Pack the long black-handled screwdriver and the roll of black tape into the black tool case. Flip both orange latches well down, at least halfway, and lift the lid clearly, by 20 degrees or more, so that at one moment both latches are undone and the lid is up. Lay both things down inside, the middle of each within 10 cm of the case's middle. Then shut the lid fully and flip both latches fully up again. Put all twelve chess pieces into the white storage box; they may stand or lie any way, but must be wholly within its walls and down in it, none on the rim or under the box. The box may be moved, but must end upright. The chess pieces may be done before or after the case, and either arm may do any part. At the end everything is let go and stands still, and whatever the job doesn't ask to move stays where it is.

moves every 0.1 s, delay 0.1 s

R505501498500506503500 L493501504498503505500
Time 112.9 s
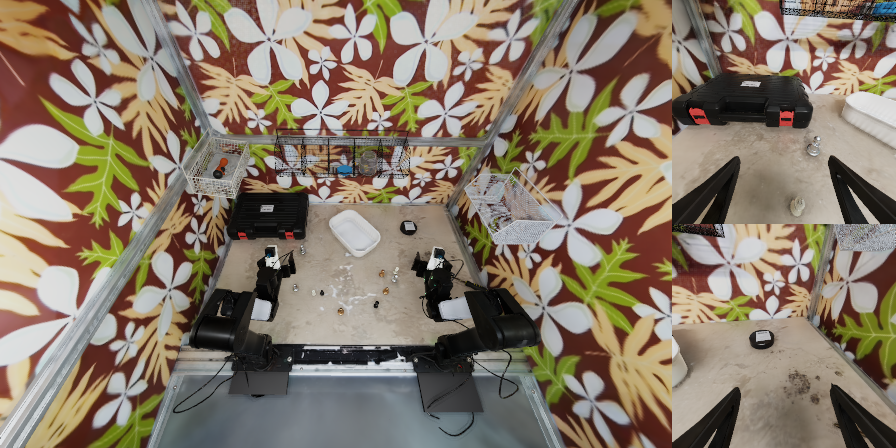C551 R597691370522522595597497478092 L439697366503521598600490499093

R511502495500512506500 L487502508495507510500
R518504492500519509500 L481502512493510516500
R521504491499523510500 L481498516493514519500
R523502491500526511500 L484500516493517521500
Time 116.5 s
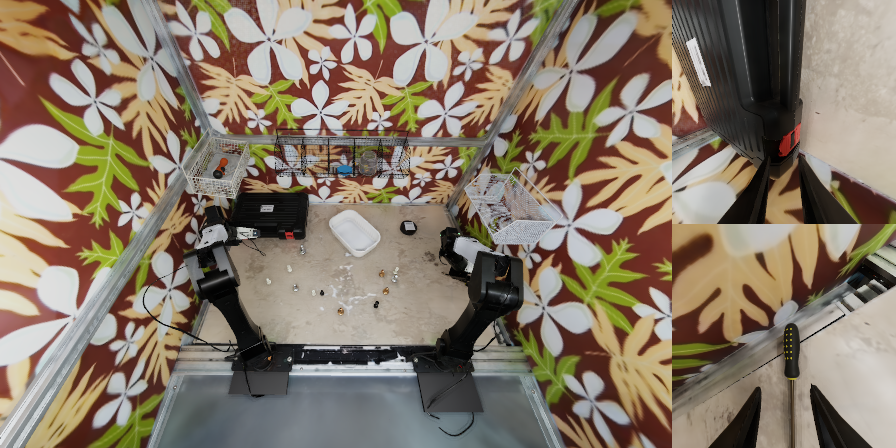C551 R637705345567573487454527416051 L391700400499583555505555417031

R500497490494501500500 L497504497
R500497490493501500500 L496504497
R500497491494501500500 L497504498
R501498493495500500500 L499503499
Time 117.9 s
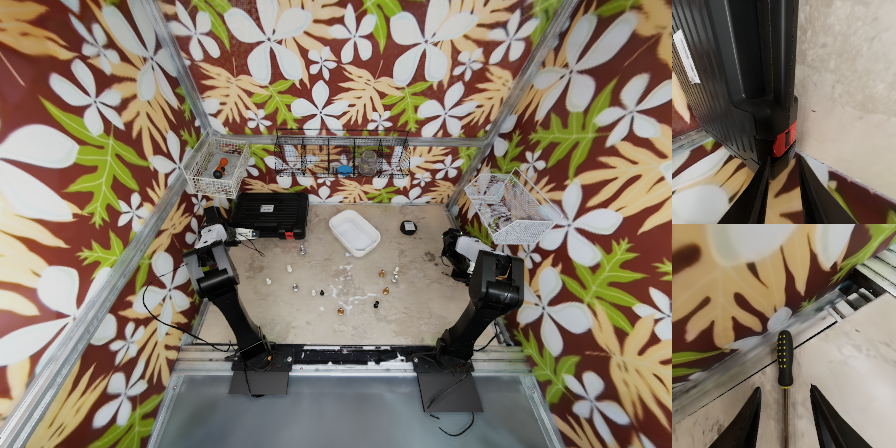C551 R641707342566573481451522416051 L389703400499585553506553415031

R524531495 L499505508
R523530498 L499504510
R519525501502498499500 L499502511
R516521502503497499500 L500502510
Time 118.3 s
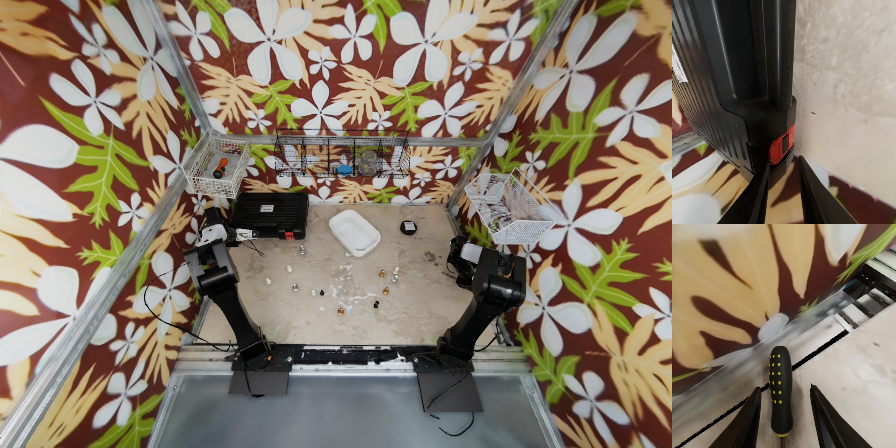C551 R648716338565573478449520417051 L388705402500585552506552415031

R510513504503497498500 L502504507
R504508503502497499500 L502505506
R501505503 L503505504
R500504501 L503507504
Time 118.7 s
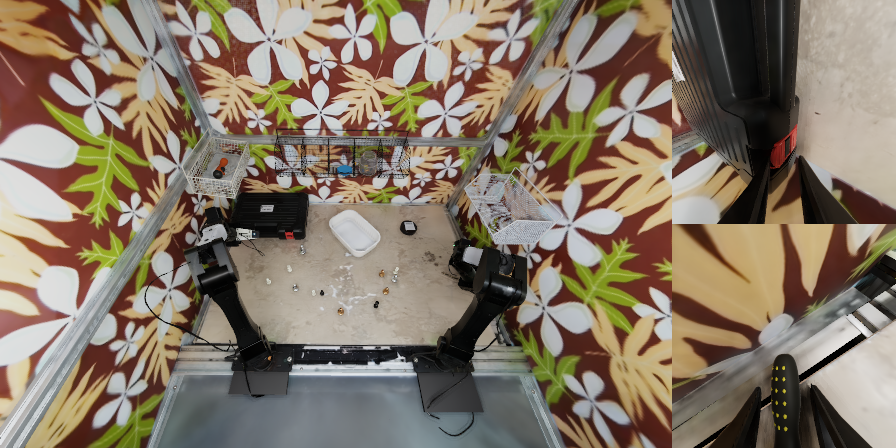C551 R650718339566573480450522416051 L388706402500585553506552415031

R500504500 L503509503
R500504499 L503511501
R500503499500499500460 L503511498
R500502500500500499460 L503511496
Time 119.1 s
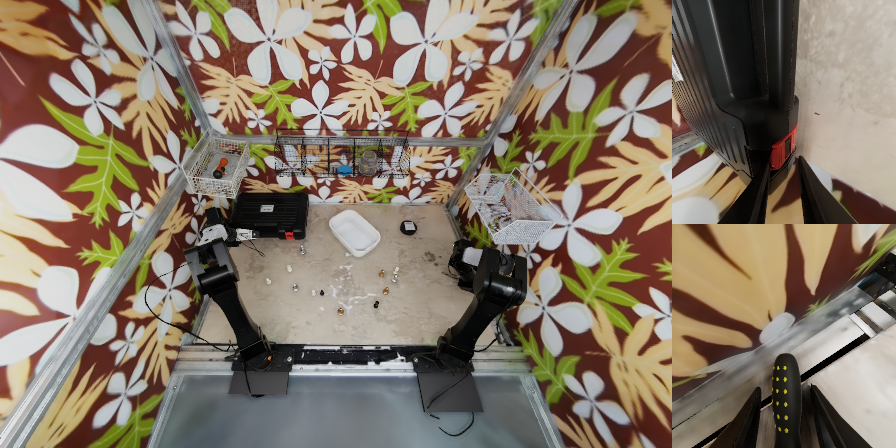C551 R650719339566573481451522416032 L388707402499585553506553415031

R500501501500500499468 L503508493
R500501501500500500474 L503505489
R494490500500500500474 L503503486
R488480500500500500474 L502499484
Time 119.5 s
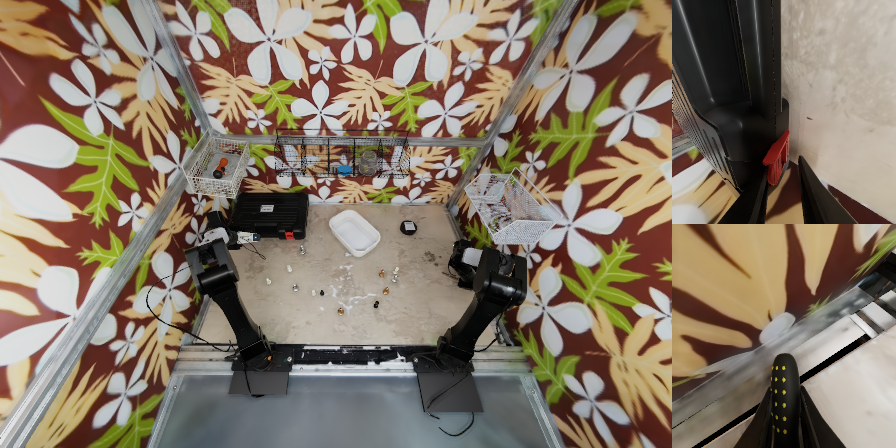C551 R650719339566573481451522416027 L388712400500585552507552415031

R482467499 L502494486
R478455500 L502491489503500501500
R483455503503501499490 L501489492503500501500
R486458501504502499490 L502492491
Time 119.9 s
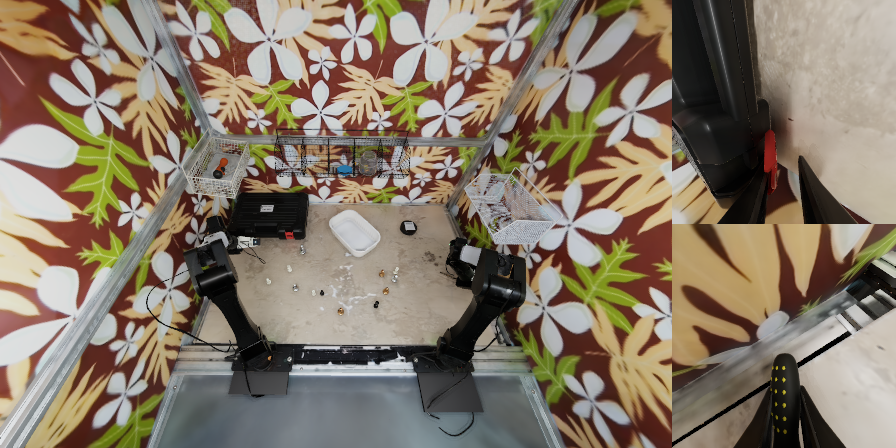C551 R645712340566573481452521415027 L388713396500586552507551415031

R487465497502502499490 L502495489
R490473497 L502497488
R493477499 L502497489
R497481501503502499490 L501495492
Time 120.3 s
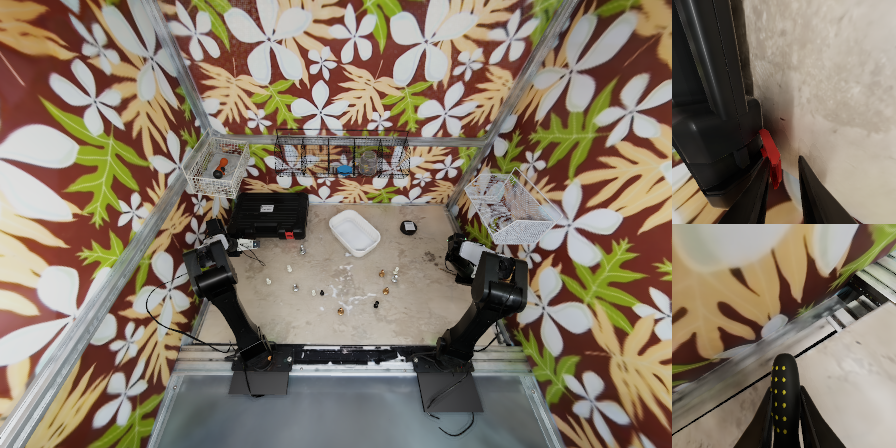C551 R642707339566573480452520415027 L388715394500586552507551415031

R498483501503501499490 L502494494
R498483503503501499490 L502482493
R499484503504501499490 L502471491501501501500
R499486503503500499490 L504456491
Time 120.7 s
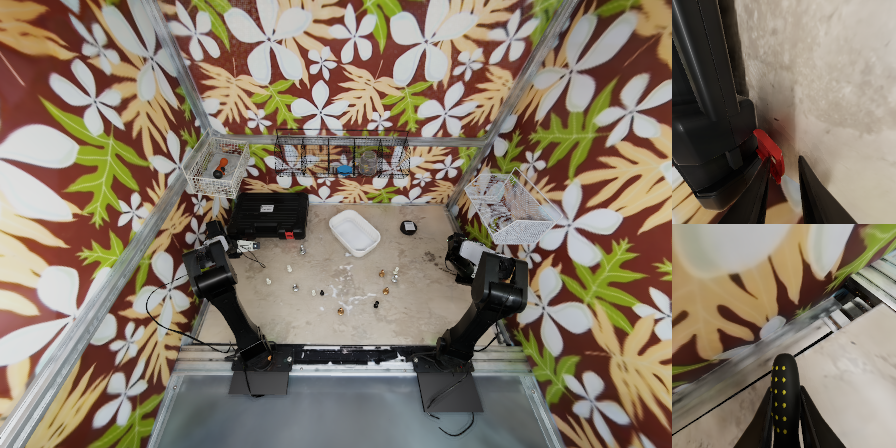C551 R642705339566572479451521415027 L388714393500586551507551414031

R499491501 L506446493500501501500
R499497500 L506452497
L518462500
L533476499498500500500
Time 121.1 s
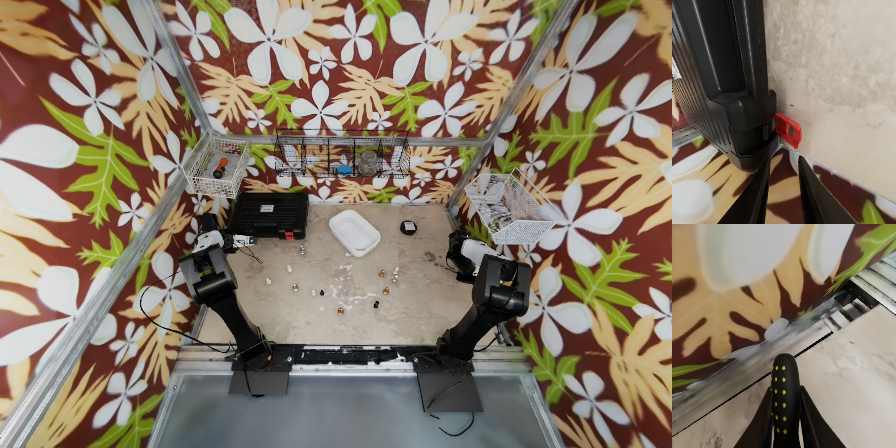C551 R642703339566572481451522416027 L388702392499585552506552415031

L544484501497500500500
L549485504497499500500
L546486503498497500500
L543489501498495500500
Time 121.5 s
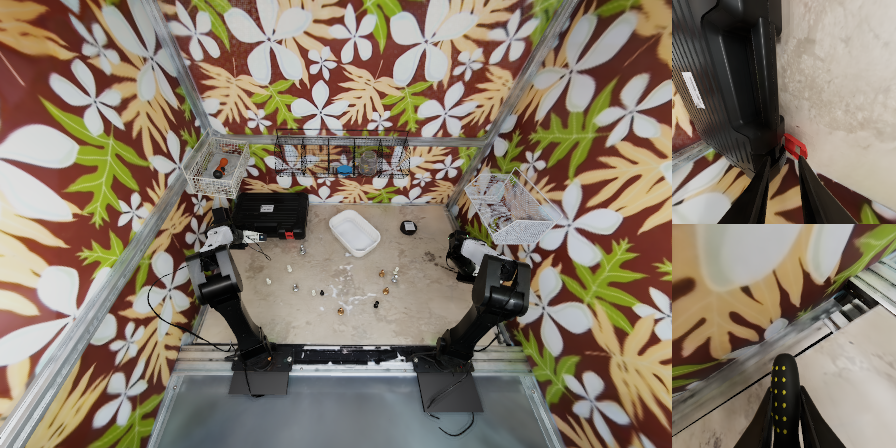C551 R642703339566572481451522416027 L403700395502587549503549413031

L541491500498495501500
L542493500498495501500
L542494500498495501500
L542495500498495500500
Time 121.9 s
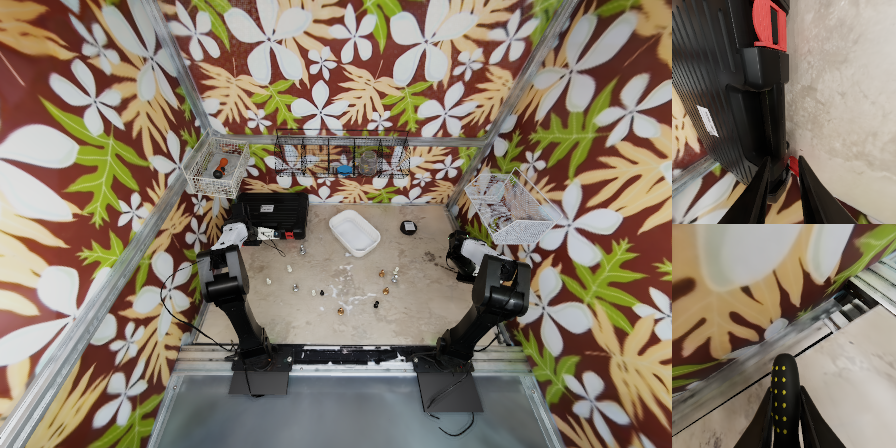C551 R642703339566572481451522416027 L417700398502589547502546411031

L541495500498495500500
L538495501499495500500
L525494501500494501500
L521495503500494501500
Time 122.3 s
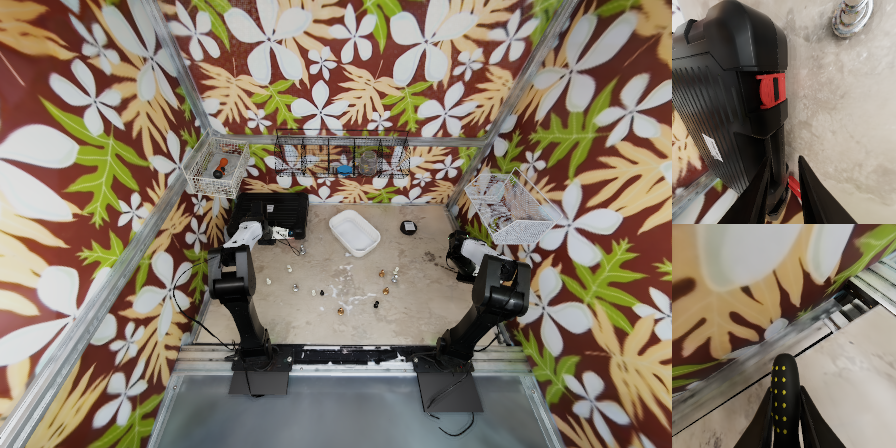C551 R642703339566572481451522416027 L431701398502590544502544410031

L519495504500495501500
L519497505500496501500
L519501503500497501500
L516504501499497501500
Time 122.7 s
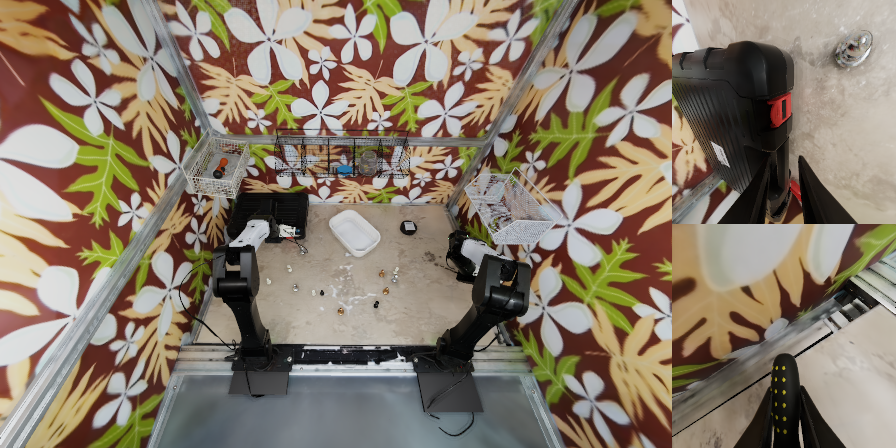C551 R642703339566572481451522416027 L437699400501590544503544410031

L512503501499496501500
L511502502499496500500
L510501502500497500500
L510500502
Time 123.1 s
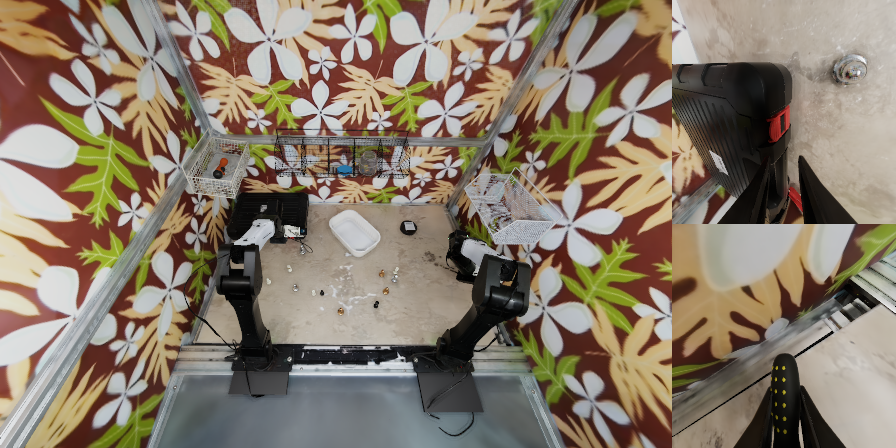C551 R642703339566572481451523416027 L440701400500590543505543410031

L510500502
L509501502
L507500502
L504499501
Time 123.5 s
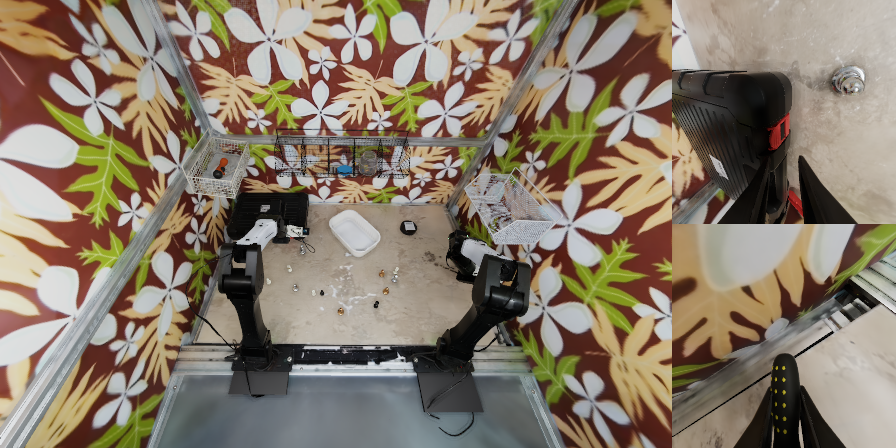C551 R642703339566572481451523416027 L442702400500591542505542409031

L503498502
L503498501
L503498502
L503498502
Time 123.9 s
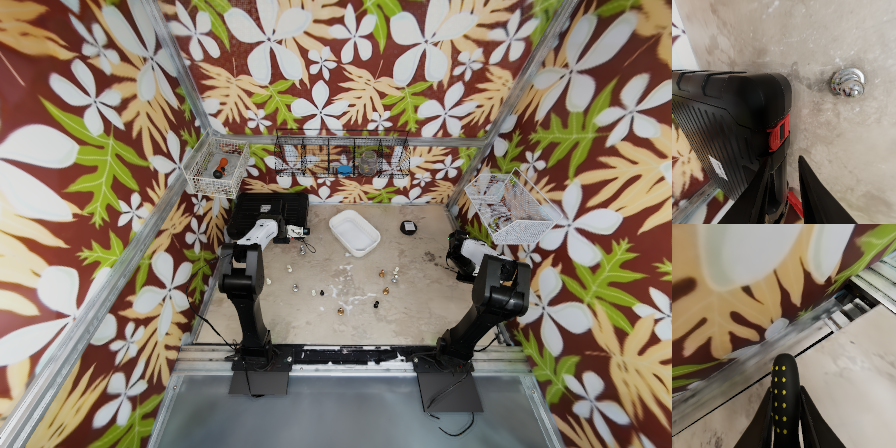C551 R642703339566572481451523416027 L442702400500591542505542409031

L502498501
L501498501
L500498501
L500498501
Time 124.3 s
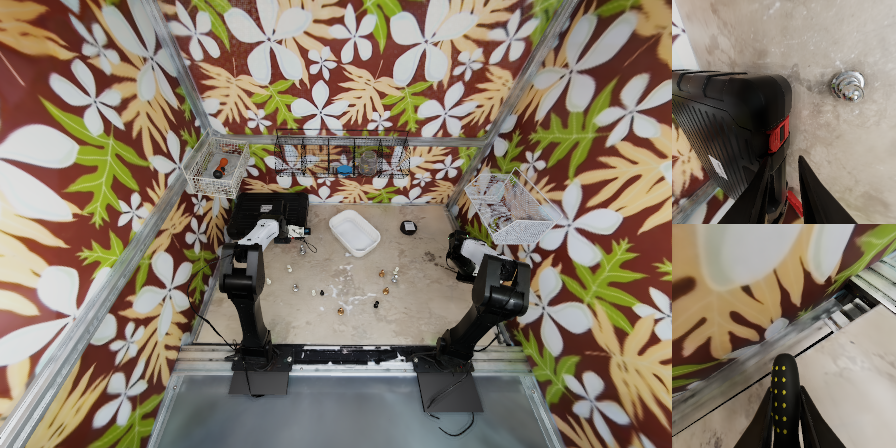C551 R642703339566572481451522416027 L443702400499591542506542410031

L500498501
L500498501
L501498501
hold
hold
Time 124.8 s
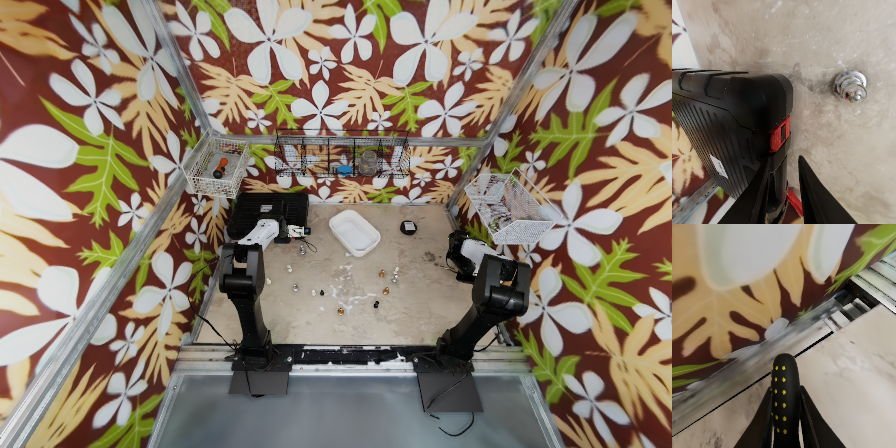C551 R642703339566572481451522416027 L443701401499590543506543410031

hold
L501500502
L503501504
L503504506
L502506508
L500511508
L499513508
L499511507
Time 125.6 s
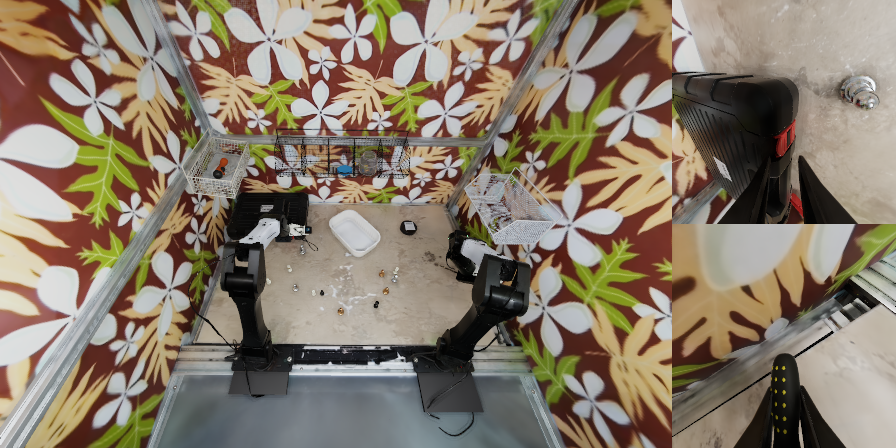C551 R642703339566572481451522416027 L444702403499590544506543410031

L499509507
L499508505
L499509503
L499511501
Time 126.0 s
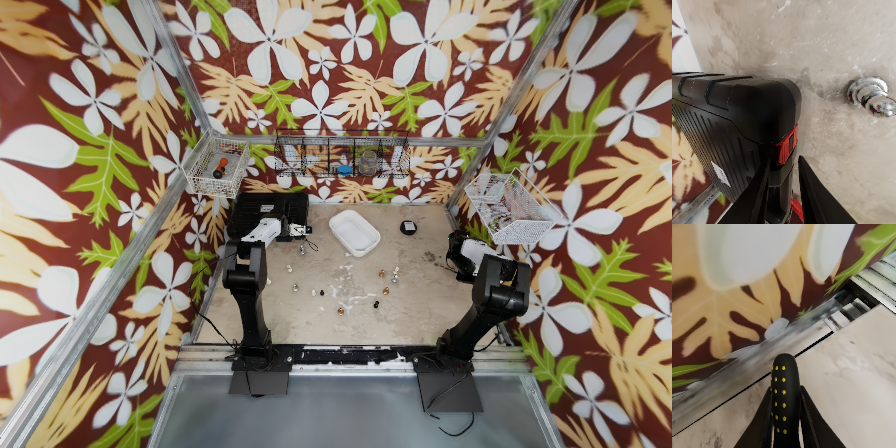C551 R642703339566572481451522416027 L444703404499590544506544410031

L499514500
L499516499
L499518498
L499518496
L499518492
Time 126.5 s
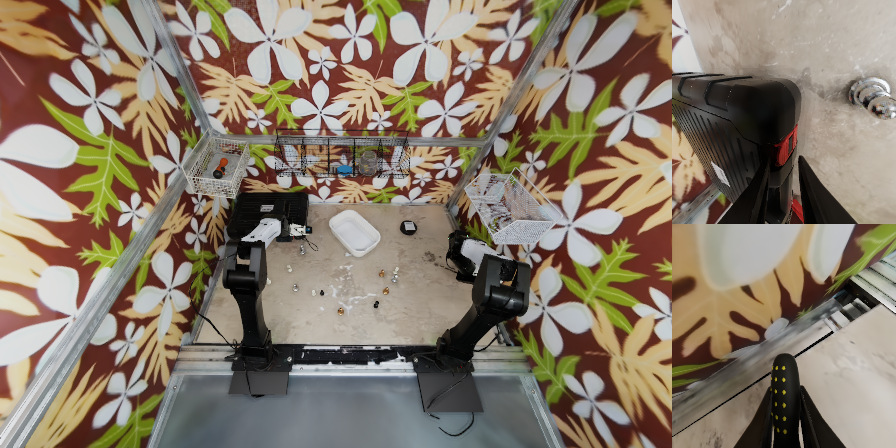C551 R642703339566572481451522416027 L444704405499589545506545411031

L499518487
L499518483496500501500
L499519479495500501500
L499520475493500500500
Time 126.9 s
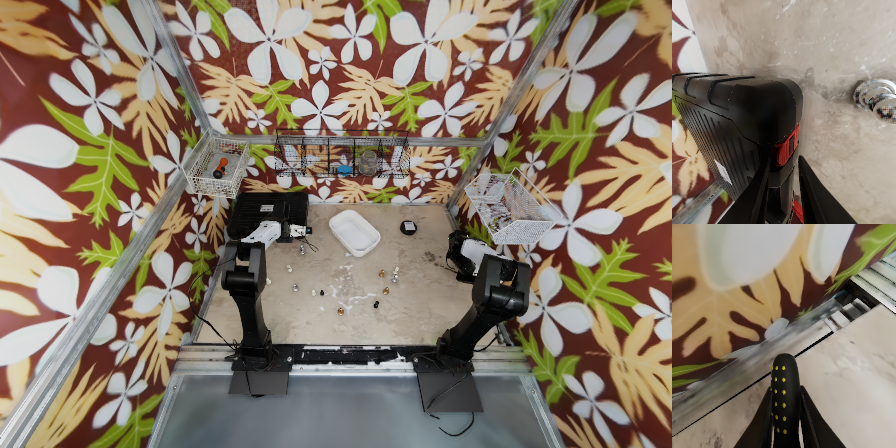C551 R642703339566572481451522416027 L444704404499587549506549413031

L499522471492500500500
L499522471492500500500
L499521471492500500500
L499524470491500500500
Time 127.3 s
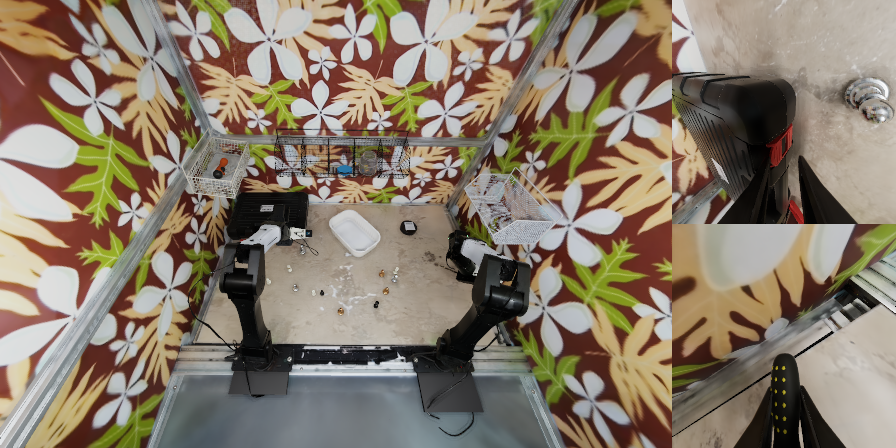C551 R642703339566572481451522416027 L444705402499587550506550414031

L499525471491500500500
L499528471490500500500
L499528472489500501500
L499528472488500501500
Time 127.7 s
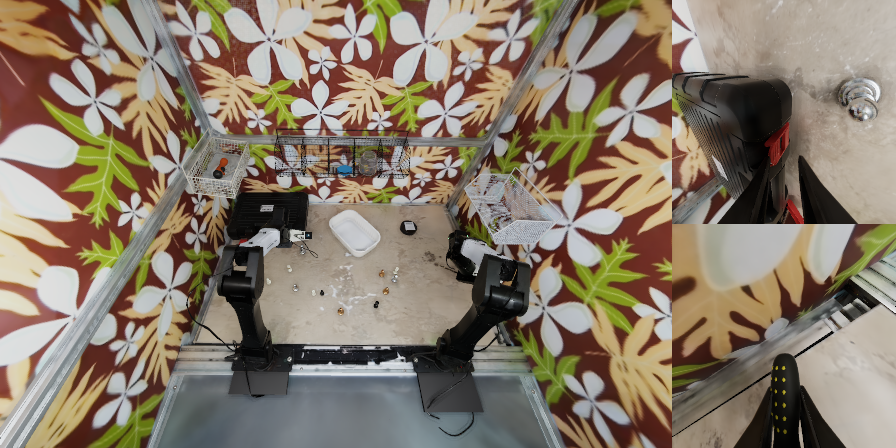C551 R642703339566572481451522416027 L444705400499585552506552415031

L499519470485500502500
L499510467483499503500
L498494469481499504500
L497479471482499504500
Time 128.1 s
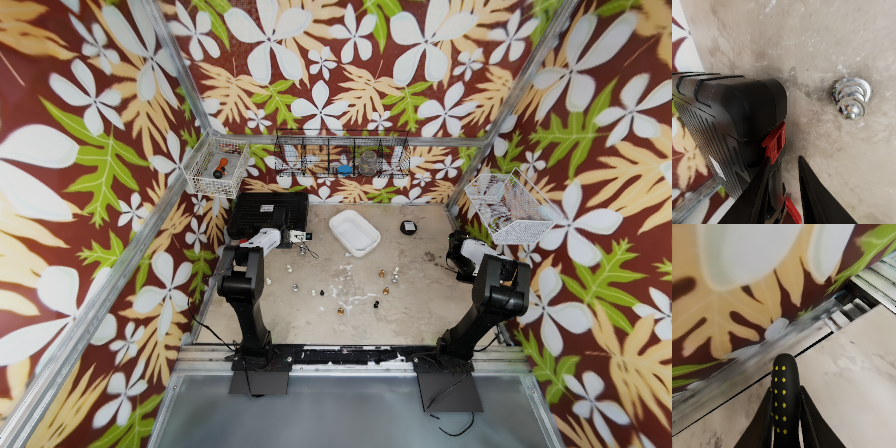C551 R642703339566572481451522416027 L444707396497590545505545411031

L486472489486499504506
L476477497487499505506
L468492501485499505500
L459509502483499506500
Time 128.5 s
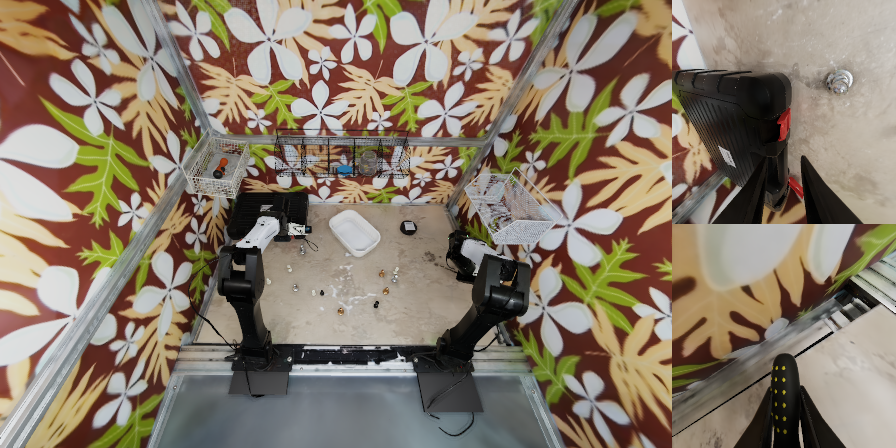C551 R642703339566572481451522416027 L441693401495591541505541409036

L457520501481500506500
L460520502482501506500
L465519503484502506500
L470519501486502505500
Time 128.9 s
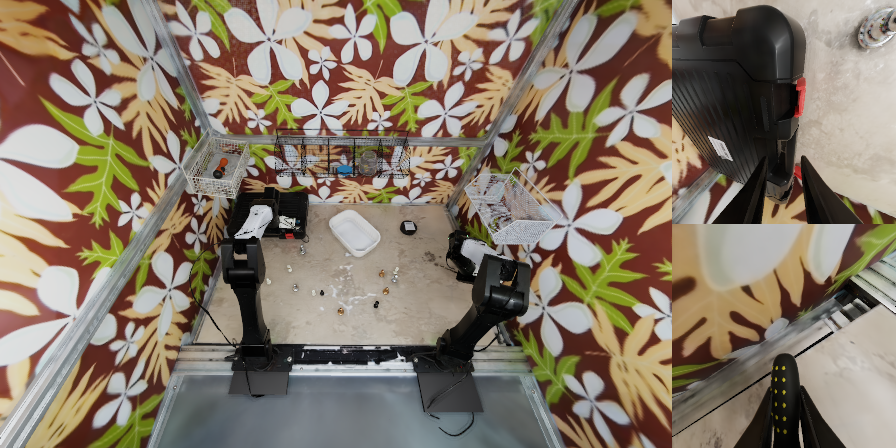C551 R642703339566572481451522416027 L429696407489595531506531405036

L476519496487503504500
L482522492488502503500
L487523490490502502500
L491523490492502501500
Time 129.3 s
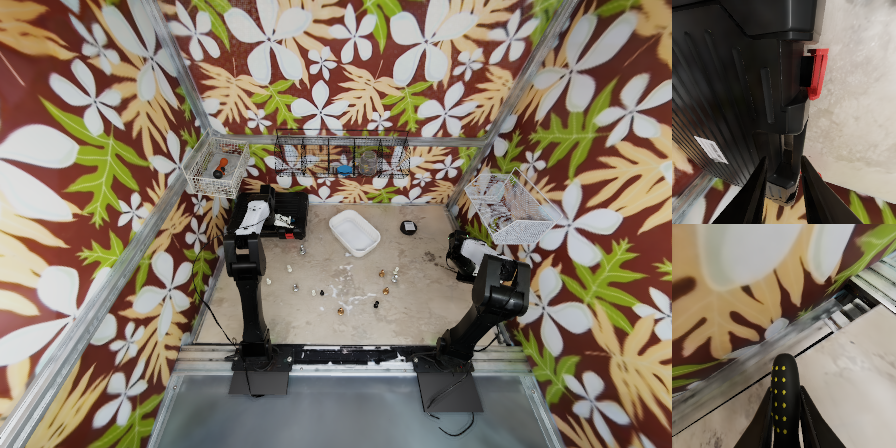C551 R642703339566572481451522416027 L425700409486596525504525403036

L492520491494502501500
L492520491494501501500
L493522491494501501500
L493523491494501500500
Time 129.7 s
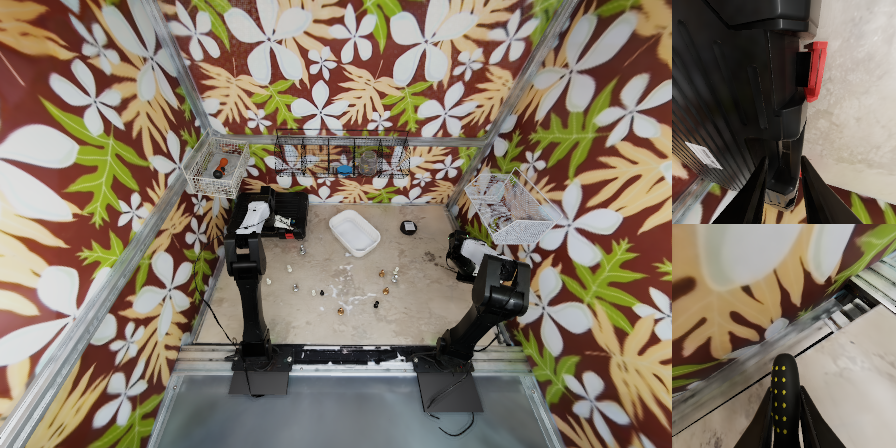C551 R642703339566572481451522416027 L424702410486596524503525403036

L493525491494501500500
L494526491494501500500
L494523491494501500500
L494520491494501500500
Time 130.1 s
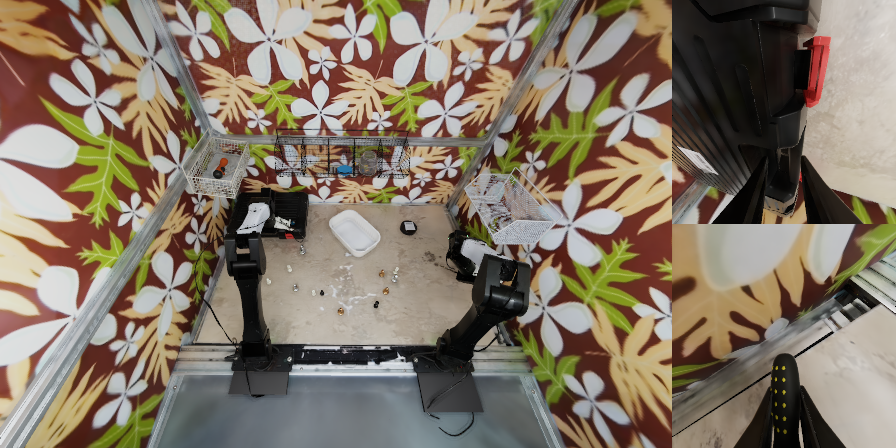C551 R642703339566572481451522416027 L424705410486596524503525403036

L494517491495501500500
L494517491495501500500
L494516490494500500500
L494514490494500500500
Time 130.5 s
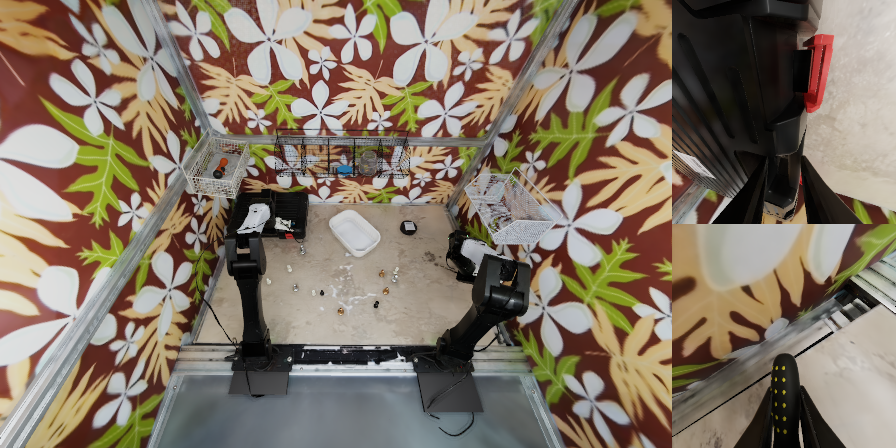C551 R642703339566572481451522416027 L424706410486596524503524403036

L495513491495500500500
L498510492495501500500
L500506494497501500500
L501502497
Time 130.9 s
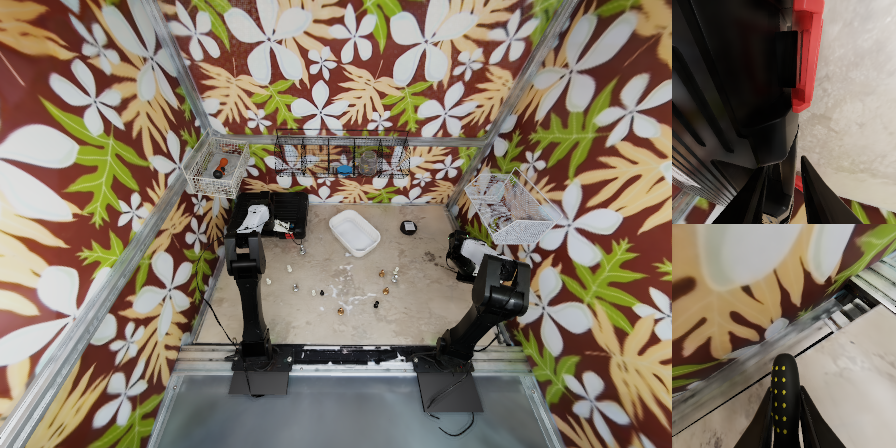C551 R642703339566572481451522416027 L422709408486597520503521402036

hold
hold
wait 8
R489500504500494500490
R478501508500487500490
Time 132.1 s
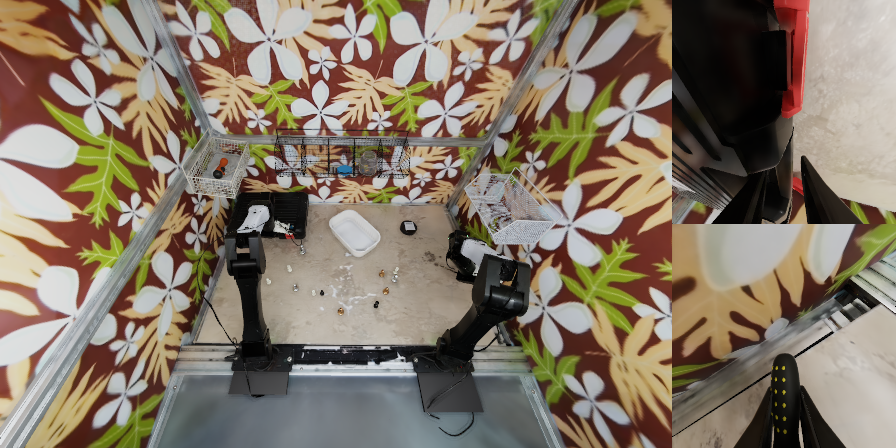C551 R642703339566572481451522416027 L422710407486597519503520402036

R467501512500479500490
R463500512501475500490
R465496513503474500490
R466495515503474500490
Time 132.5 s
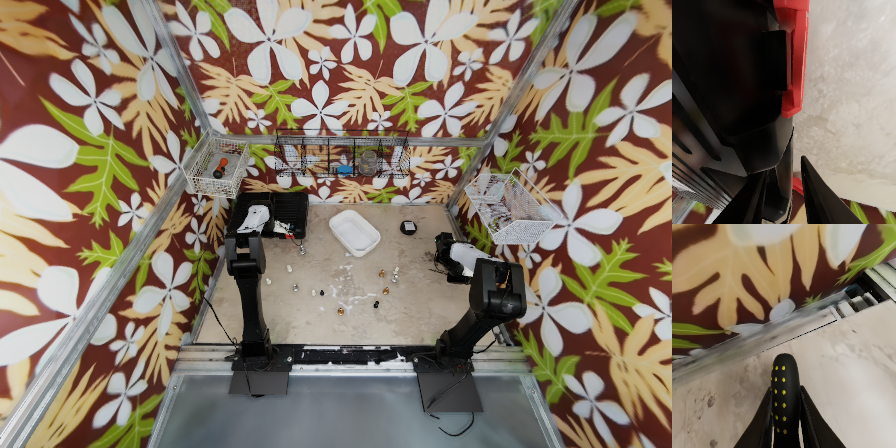C551 R631705343569572496473521406027 L422710407486597519503520402036

R465495516502474500490
R464496516502474500490
R462495516502474501490
R461494515502474501490
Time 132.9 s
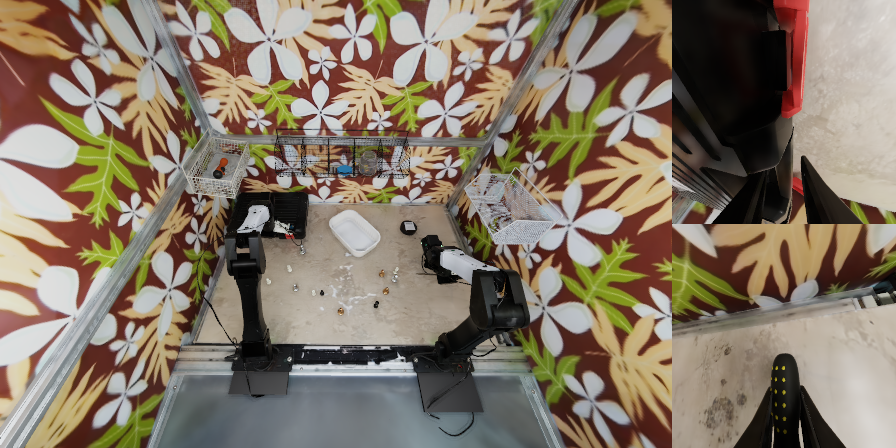C551 R620704349568572515499521402027 L422710407486597519503520402036

R460493515502473501490
R460494515502473502490
R460494514502472502490
R459494514502472503490
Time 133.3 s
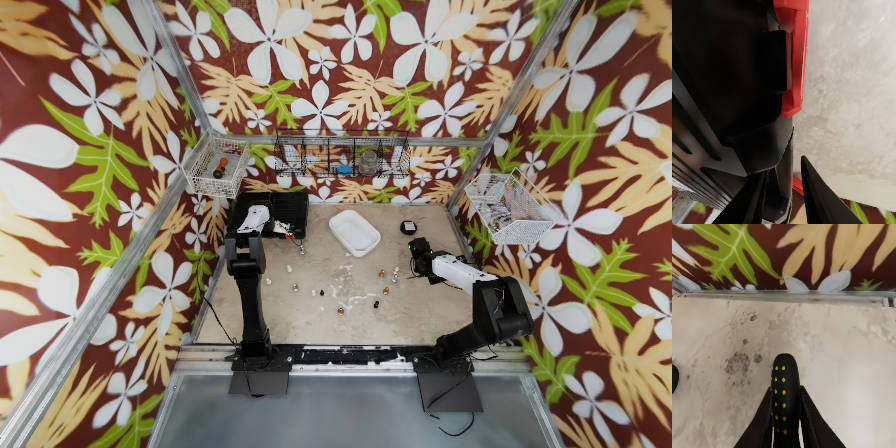C551 R609702354562571533526521406027 L422710407486597519503520402036

R458494514501472503490
R457495514501472504490
R457495514501471504490
R456495513501471504490
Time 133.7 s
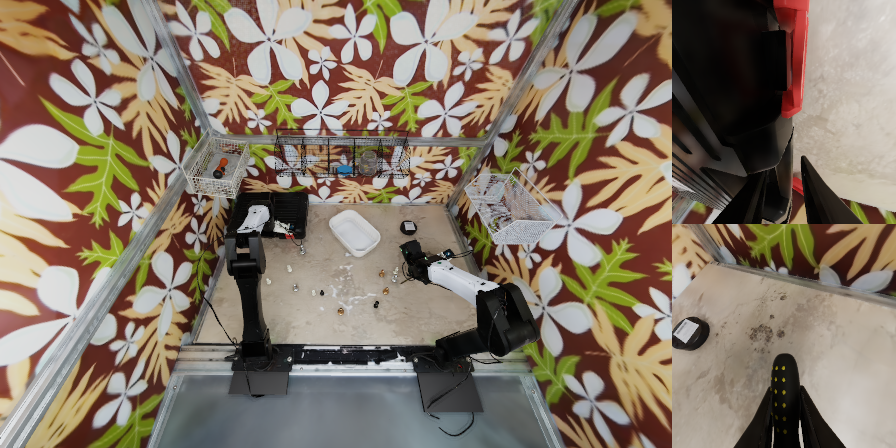C551 R597700358551572547551519416027 L422710407486597519503520402036

R455494513502470504490
R454494514502470505490
R454494513502469505490
R453493513502469505490
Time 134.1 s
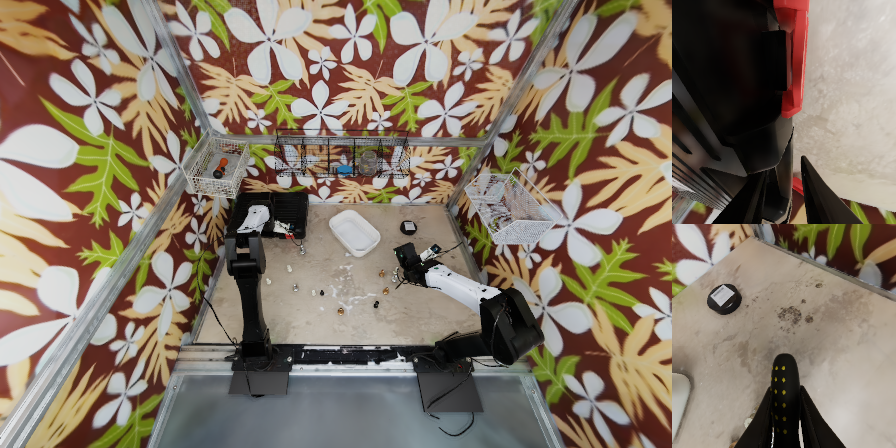C551 R586700362537573557571517432027 L422710407486597519503520402036

R452493512503469505490
R451492511503468505490
R451492511503468506490
R450491510504468506490
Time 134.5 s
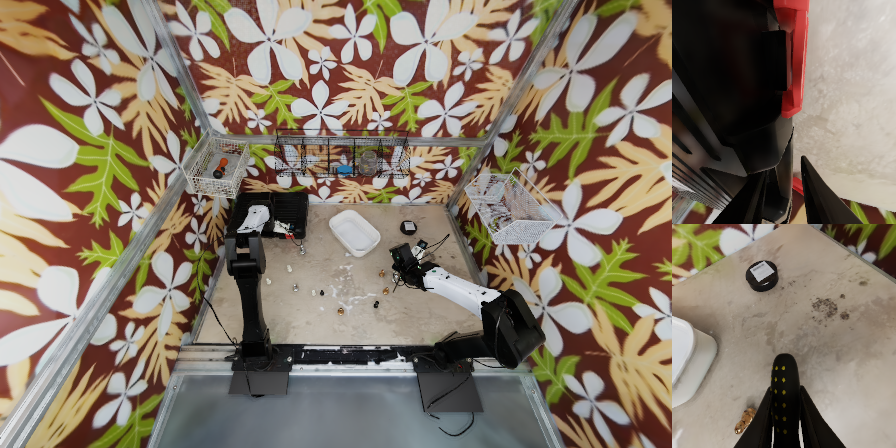C551 R574700366520575563587516454027 L422710407486597519503520402036

R449491510504468507490
R448491509504467507490
R448492508504467507490
R447493507504466507490
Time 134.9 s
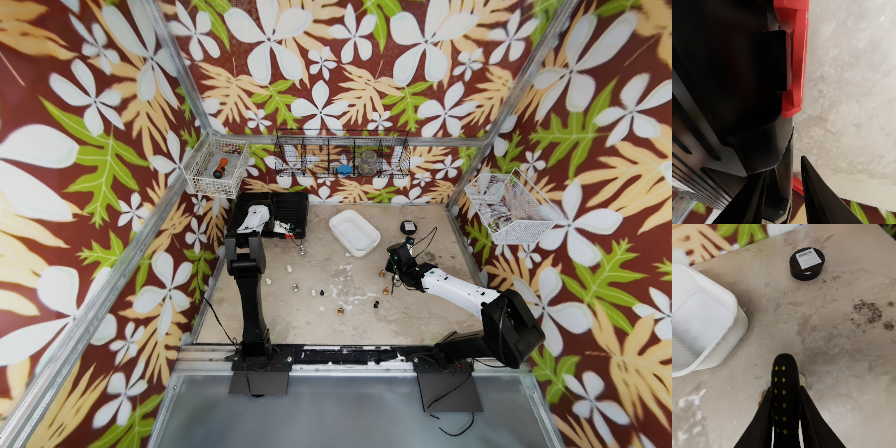C551 R562699368502576565596517478027 L422710407486597519503520402036

R446494506504466507490
R446494506503465507490
R445492506504465507490
R443489506505465508490
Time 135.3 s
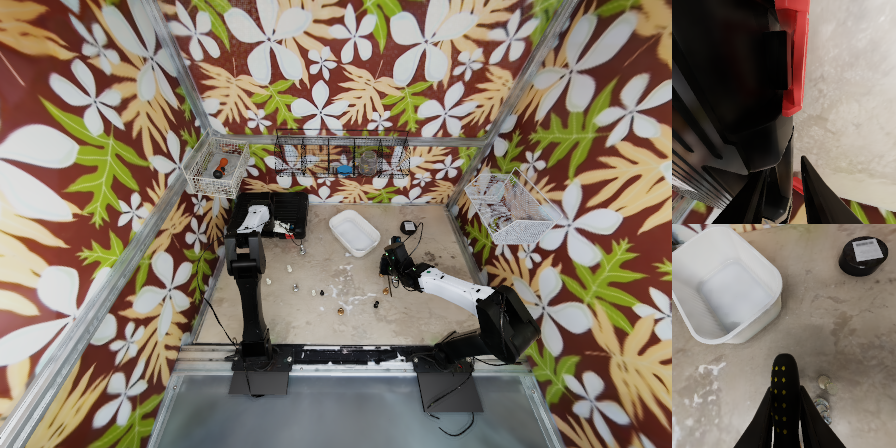C551 R551703369484579559599516505027 L422709407486597519503520402036

R442485507506465509490
R442484506506465510490
R443484505506465510490
R443485503506465510490
